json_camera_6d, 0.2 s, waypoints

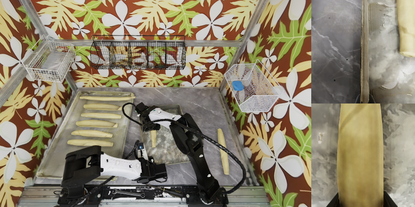R -18 156 979, 9 40 91, 99 -14 -4, 41. L -63 302 849, -8 -9 99, 98 -18 6, 8. Camera 881, 0 -63 -78
{"right": {"position": [-0.018, 0.156, 0.979], "rotation": [-0.108, -0.905, 0.411, 0.990, -0.135, -0.037], "gripper": 0.041}, "left": {"position": [-0.063, 0.302, 0.849], "rotation": [-0.178, -0.979, -0.098, 0.981, -0.185, 0.064], "gripper": 0.008}}

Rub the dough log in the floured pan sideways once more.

{"right": {"position": [-0.020, 0.164, 0.962], "rotation": [-0.115, -0.907, 0.405, 0.993, -0.121, 0.010], "gripper": 0.000}, "left": {"position": [-0.071, 0.310, 0.849], "rotation": [-0.092, -0.994, -0.053, 0.988, -0.098, 0.119], "gripper": 0.000}}
